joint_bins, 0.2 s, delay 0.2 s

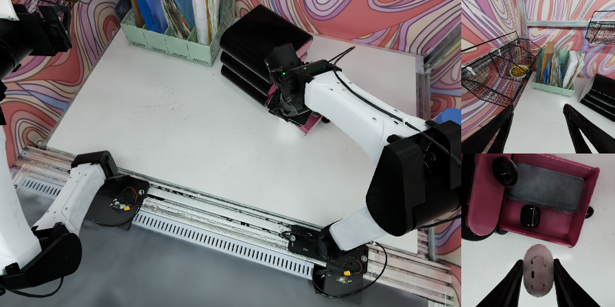R joints 38 97 72 -50 16 49, 309 -119 103, 37 -6 -93, -22 -98 -2, 41. L joints 26 35 68 -50 11 3, 198 362 387, 93 23 -27, 24 -97 0, 72. Camera -96 -66 696, 38 10 -92, 28 -96 0

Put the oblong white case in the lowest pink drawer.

119 137 136 129 134 142 47 128 128 128 128 128 128 192
